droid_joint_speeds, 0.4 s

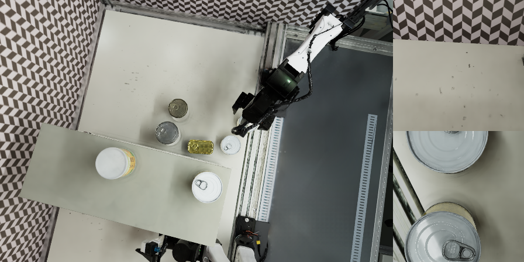R joints 59 48 48 -71 -2 -6, 84 -157 150, 14 30 -94, 91 -41 0, 95. L joints -2 91 14 68 -6 -1, 379 316 120, 98 9 -16, 9 -100 0, 95. Camera 232 4 1038, 3 -9 -100, -98 -18 -1

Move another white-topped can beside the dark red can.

[0.10, -0.01, -0.07, -0.02, 0.02, 0.07, 0.00, 0.00, 0.00, 0.00, 0.00, 0.00, 0.00, 0.00]
